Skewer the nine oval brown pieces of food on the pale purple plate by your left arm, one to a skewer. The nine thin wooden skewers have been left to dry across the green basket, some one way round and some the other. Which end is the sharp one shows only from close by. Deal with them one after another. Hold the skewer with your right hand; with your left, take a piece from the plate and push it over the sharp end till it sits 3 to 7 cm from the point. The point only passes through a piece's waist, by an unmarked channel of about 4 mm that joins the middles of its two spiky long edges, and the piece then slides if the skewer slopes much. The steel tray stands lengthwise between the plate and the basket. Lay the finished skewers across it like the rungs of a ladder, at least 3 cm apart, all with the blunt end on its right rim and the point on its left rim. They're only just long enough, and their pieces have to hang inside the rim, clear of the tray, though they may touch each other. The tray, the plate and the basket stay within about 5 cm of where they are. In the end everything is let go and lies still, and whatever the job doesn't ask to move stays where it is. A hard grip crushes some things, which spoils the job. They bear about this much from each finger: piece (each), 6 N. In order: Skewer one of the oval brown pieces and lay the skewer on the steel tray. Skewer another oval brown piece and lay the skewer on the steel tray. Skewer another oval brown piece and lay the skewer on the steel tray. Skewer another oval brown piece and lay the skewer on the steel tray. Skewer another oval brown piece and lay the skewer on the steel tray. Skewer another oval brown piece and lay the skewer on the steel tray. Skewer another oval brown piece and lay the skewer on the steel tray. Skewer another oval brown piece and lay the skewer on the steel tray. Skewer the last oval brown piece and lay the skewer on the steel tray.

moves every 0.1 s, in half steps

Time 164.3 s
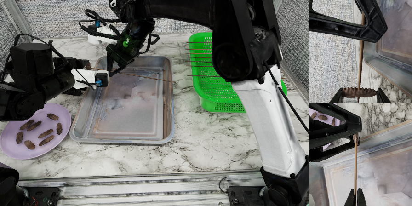C548 R463593363442580486528536589002 L446592371527537589496593463041

L511500500
L511502500
L513502501
L515502499
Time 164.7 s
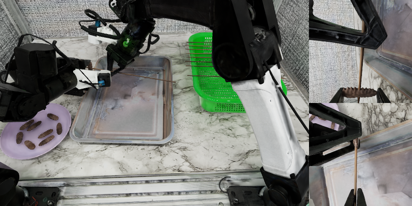C548 R463593363442580486528536589002 L447592371525537589496593463041

L518502498
L519500496
L517500496
L515500495
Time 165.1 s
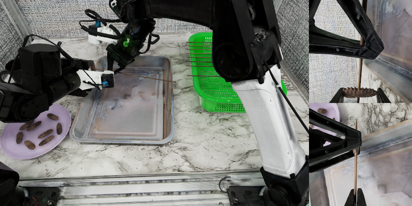C548 R463593363442580486528536589002 L450592370526537589496593463041

L517500496
L515500495
L512500496
L510500497
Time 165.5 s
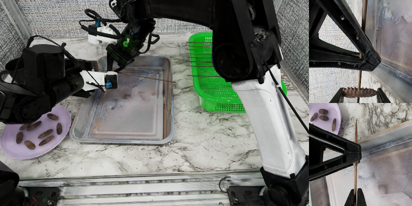C548 R463592363441580486528537589002 L452591369527536589496593463041

hold
hold
L497504501
L497504501
L499504502
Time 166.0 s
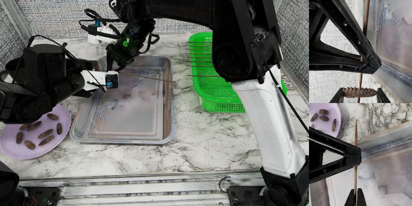C548 R463592363441579486528536589002 L453591369527536589496593463041

L500504500
L500504500
L498504499
L498504499
L498504499499500502527
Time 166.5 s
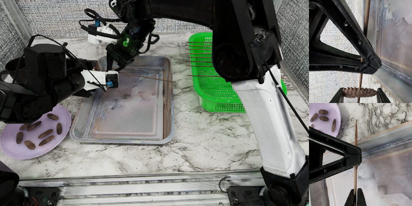C548 R463592363441580486528536589002 L453591369526537589497593463046

L498504499499500502527
L498504499499500502516
hold
R504502501
R504502501
R504502501 L491494479
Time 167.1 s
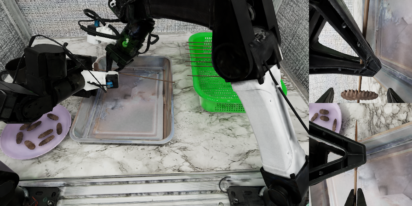C548 R463592363441580486527536589002 L453592369526537589496593462067

R504502501 L484486458497498501500
R504502501 L466486444488492504500
R504502501 L451498439476484506500
R504502501 L436524444460476510500
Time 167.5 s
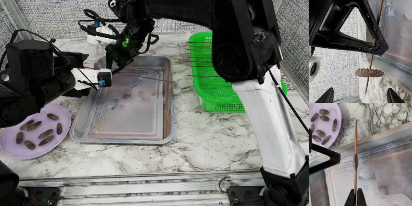C548 R463592363441580486527536589002 L448586363523539589498592461067

L430536448450472513500
R502504511505498498500 L427532449448472512500
R502506524512496496500 L424530446448472512500
R501508543524492494500 L421532442446470512500
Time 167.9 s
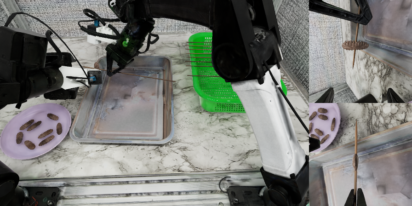C548 R463592364442581488526533591002 L440586357510558581500582442067

R498512561533490491500 L424532441446472512500
R501524575540488490500 L429530439446472507500
R507532584544486487500 L433530440446474507500
R508532593548486486500 L440532439444476502500
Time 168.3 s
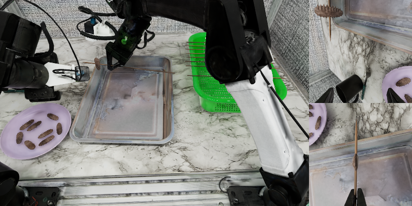C548 R463593372446584499521514597002 L429587351496574567506567426067

R505526600551486489500 L445532436444478500500
R504522602555484491500 L449530436444478496500
R502520603556484493500 L456528434445480494500
R500522607555484495500 L460528436444480490500
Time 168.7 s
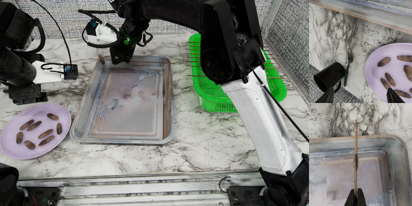C548 R463596384449585515513490599002 L421589345489588546517547414067

R498526608557484496500 L463526435446482486500
R498534602553486496500 L465524433446482484500
R497542593548486497500 L471520436447484482500
R498540568535490498500 L486516446461492485500
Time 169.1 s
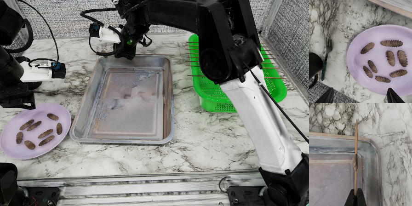C548 R463599396448580530505467594002 L414592340489597524531526409067

R498548551526494499500 L491514450463494484500
R498550538517496500500 L493510450467496485500
R498548533515498501500 L489508455467494485500
R499538532512500502500 L495506462475498488500
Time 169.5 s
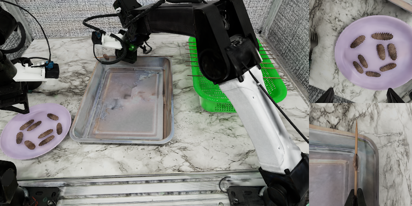C548 R463604399448578535501460592002 L411593336493599511537513408067

R501538526508502501500 L501506464479500488500
R502538524 L504504467481502488500
R503540520 L502504471483500489500
R503544516 L502502473483500489500
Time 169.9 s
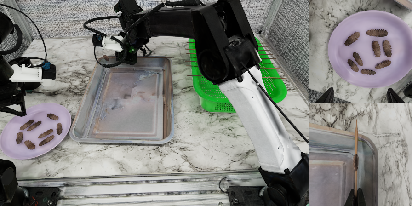C548 R463606401447577537501457590002 L409594335495600506539507408067

R505546515 L502502471485500490500
R505546515 L502502471485500490500
R503540514 L505502474486502491500
R503534514 L507502477486502491500
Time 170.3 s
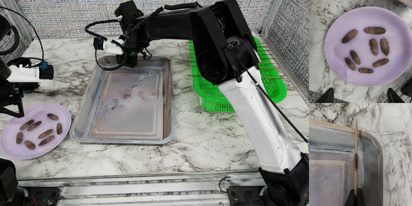C548 R463609401448577537501457590002 L408594334497600503541504409067

R503528514 L508502478488502493500
R504526512 L508500479489502494500
R506528513 L508500478492502493500
R507526511 L510500480492502493500
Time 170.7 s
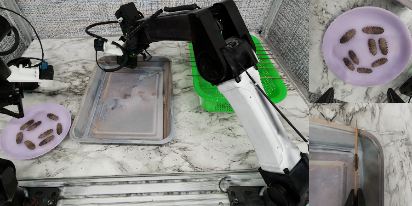C548 R463611402448576537502457590002 L409594333498600501541502409067

R506518507 L509500482491502495500
R503504503 L505500487495502496500
L503500493
hold
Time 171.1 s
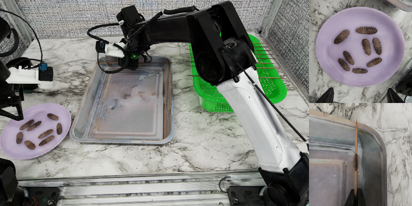C548 R463613402448577538502457590002 L410594331500600498540498408067

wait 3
R500502500
R500504500
R500504500500500500533
R500502500500500500533
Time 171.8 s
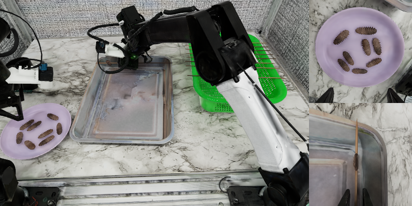C548 R463613402448577538502457590024 L410594331500600498540498408067

R500502500499500502520
hold
hold
R497496501
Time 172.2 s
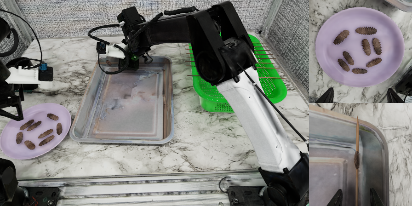C548 R464614402448577538502457590034 L410594331500600498540498408067

R496472500502498505500 L502502501500500500487
R496446500506500507500 L504504501500500500487
R496418500511502511500 L506506502500500500492
R498388499514504514500 L508508501
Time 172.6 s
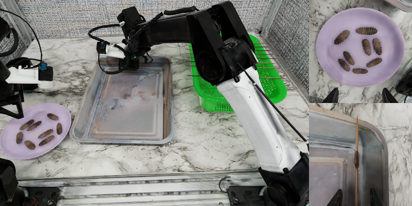C548 R464614402448577538502457590034 L410594331500600499540499408055

R500370500515504516500 L508510501
R518366498515520516500 L511512500499500497500
R538380491510536512500 L513516499
R558406483503548508500 L518518498
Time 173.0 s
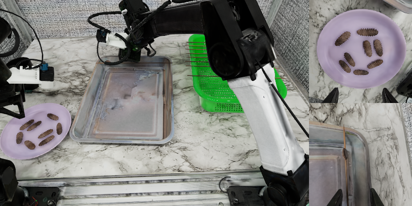C548 R468601401449573545512454588034 L410595332500600499539499408055

R561420485502554507500 L520518499500498496500
R561428485501558509500 L521518501
R564434484499560508500 L521520501500498494500
R563436481499560508500 L523520502
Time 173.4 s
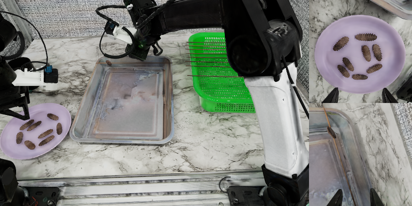C548 R479597399463575555536457583034 L412597332502600500539499408055

R562436477499558508500 L523520502
R565442469497558507500 L525520503500498494500
R568446468497558507500 L525522503500498494500
R568450466496560509500 L525524503500498494500
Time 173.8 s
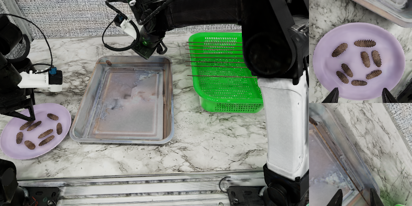C548 R487593397476576561555459573034 L415598332503600500538499408055

R570452467496560509500 L526526504500498494500
R571454465496560509500 L526526504500498494500
R574454464496560509500 L528528504500498494500
R574456462497560507500 L526528504498498493500
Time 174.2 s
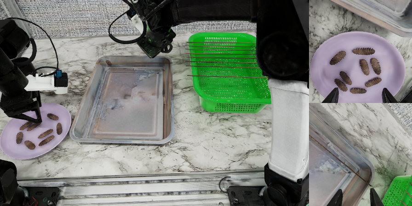C548 R498590393492578562577464554034 L418601333506600502538499407055

R577456461497560507500 L526528504498498493500
R579458461497560507500 L524530505498498493500
R581458460496560509500 L525530503498498495500
R583456461498560510500 L523530502498498495500
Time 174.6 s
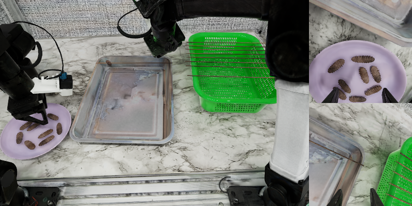C548 R507588388506581559589469533034 L421604334508600503537499407055

R584454464501562509500 L523530502498498495500
R587452467503564510500 L519530501498498495500
R587452467505564508500 L519530501498498495500
R583450467507562509500 L515528501
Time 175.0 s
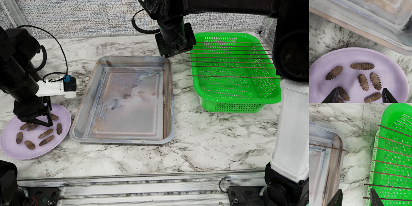C548 R517588385518583553596472511034 L422607334510599503537499407055

R582446469509562510500 L515528501
R582446469509562510500 L511528500
R580448468509562510500 L510528497
R580452468510562508500 L508526497
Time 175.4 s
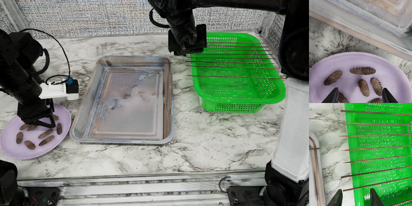C548 R528587381530584545595477479034 L423610334510599504538500407055

R579454466511560506500 L508524497
R577456465512560507495 L508524497
R577458465513560505495 L508524495
R577460465513560505491 L508522495
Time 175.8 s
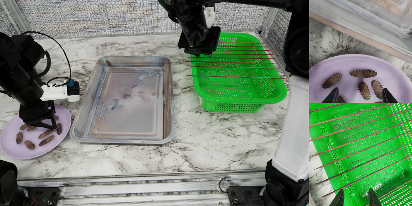C548 R538586378537585537586482453028 L423611335510599504538500407055

R578466463512560502491 L508522495
R576470463512560502492 L508520495
R574472462512560502500 L508520495494498498500
R575476460511560500500 L507520492494498498500
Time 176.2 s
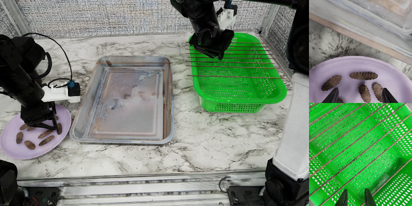C548 R547586375543586528570488429019 L423612335510599504538500407055

R574480457511558500500 L507520492494498498500
R573486455510558497500 L507520492
R571490454508558497500 L507520494
R568492455508558497500 L507520494
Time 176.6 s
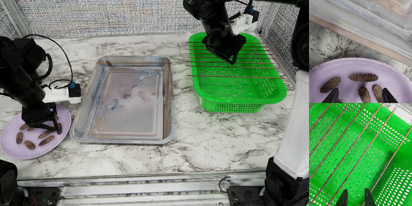C548 R557588372548586518547493412019 L423613335511599504538500407055

R568496457508556497500 L507520492
R566502455506556496500 L507520492
R562502455504554495500 L507518492
R545496461502540494500 L507518492
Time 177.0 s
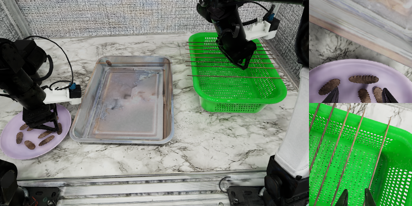C548 R565590369550586509523497403019 L423614335511599504538500408055

R537498465500534494500 L507516492
R531500465498530495500 L507518492
R533502463496528494500 L507516492
R531502465495526496500 L507518492
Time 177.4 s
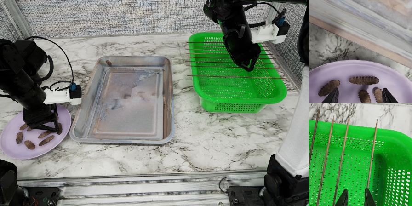C548 R570591368551586505506502400019 L423615335511599504538500408055

R524502466491518495500 L507516492
R521500467491516495500 L508516490
R519502467491514495500 L508516490
R522504465489516494500 L508516490
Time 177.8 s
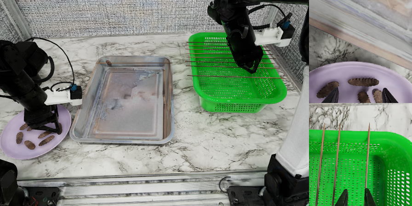C548 R572592367551586502497504400019 L424616334511599503538499408055

R524504466489516496500 L505514493
R518500470489512496500 L503508497
R512498473489508496500
R508496473489504496500
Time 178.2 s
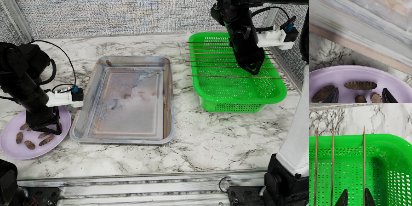C548 R574593366551586500492505400019 L424617334511599502539498408055

R506494472487502495500
R506494472487500495500
R506494472487500495500
R507494477489500496500
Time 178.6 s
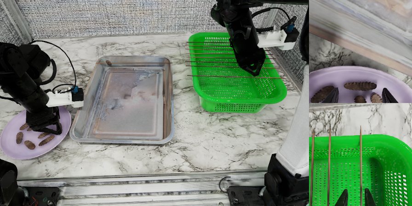C548 R574593365552586497491502400019 L424617334511599502539497408055

R505494482491500495500
R504496489495500496500
R504496495
hold
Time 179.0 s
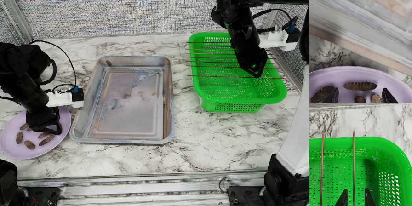C548 R575592363552585494491499400019 L424617334511599502539497408055

hold
hold
hold
hold
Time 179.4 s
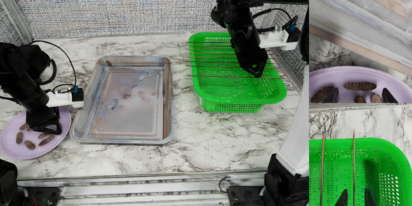C548 R575592362553585494491499400019 L424617334511599502539497408055

hold
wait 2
R500512504 L500506500
R501522509502498501500 L500512500
R501532509 L500516500
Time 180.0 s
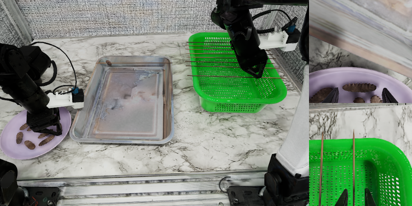C548 R575593362553584494491499400019 L424618333511599501539497408055

R500534511 L499514502
R498534510 L500512504
R498534510 L500512506
R498524510 L500510506
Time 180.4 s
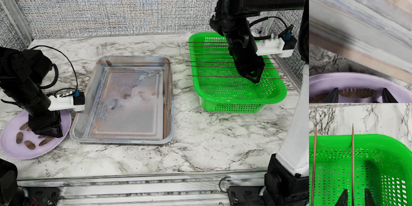C548 R575598362553584494491499400019 L424621333511599501539497408055

R498516510 L500510504
R498508510 L500506504
R499506508 L499506502
R500506506 L499504502502500501495
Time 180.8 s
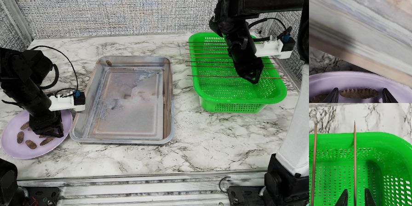C548 R575599363553584495491500400019 L424621334512599502539497408054

R500506504 L497504501500500500495
R501504503 L497504501
L497504501
L497504501
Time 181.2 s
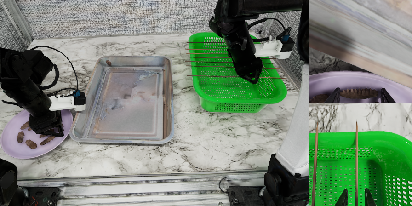C548 R575599364553585496492500400019 L425621334512599502539497408051

L498504499
R500502500498498499495 L498504499500502500493
R500500500498500499495 L499504497499502502493
R501500498500500500492 L497504497499502502495
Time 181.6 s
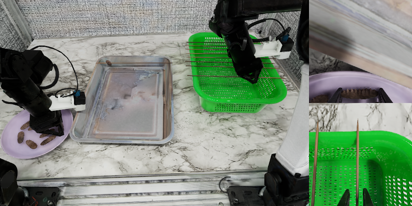C548 R575600364553585496492500400015 L425621334512599502539497408045

R500498500500500500493 L497504497
R500498500500500500495 L497504497
R500496500500500500495 L497504497
R500496500500500500495 L497504497
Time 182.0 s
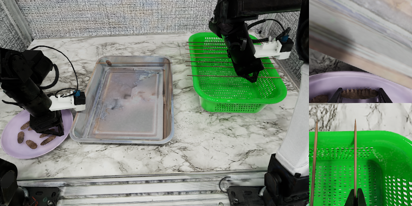C548 R575600364553584495492499400001 L425621334512599502539497408045

L495504496
L495504496
L497504497
R500492500500500500506 L497498497
R500488500 L495494496
R500476500 L496484499
R499466502 L496472499
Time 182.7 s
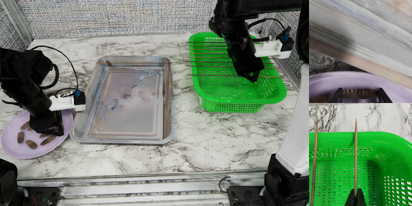C548 R575599363553584495492499400001 L425621334512599502539497408045

R499464502 L496466499
R500466500 L496460500
R501474496 L498464506
R501480496 L496468509
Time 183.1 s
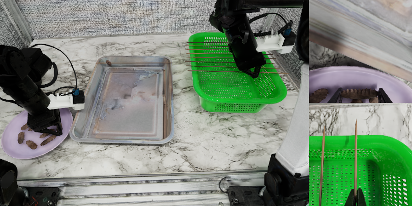C548 R575596364553584495492498400001 L425619333512599500539495408045

R501486498 L497476507
R500486500 L497476507
R499486502 L498476510
R499488502 L498476510
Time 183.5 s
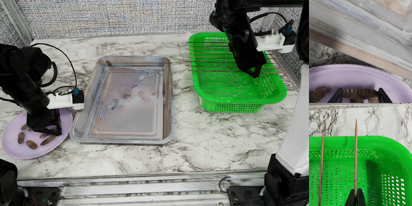C548 R575595364553584494492498400001 L425618333512599500539495408045

R500490500 L498480510
R500492500 L496490505
R500492500 L496498499
R500496500
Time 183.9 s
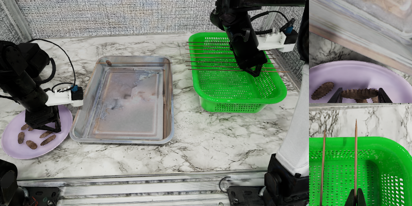C548 R575594363553584495492499400001 L424616334512599502539497408045

hold
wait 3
R493482502502494501500 L499488502
R486464503502488501500 L501478503
R468462505500474500500 L500464506504500501500
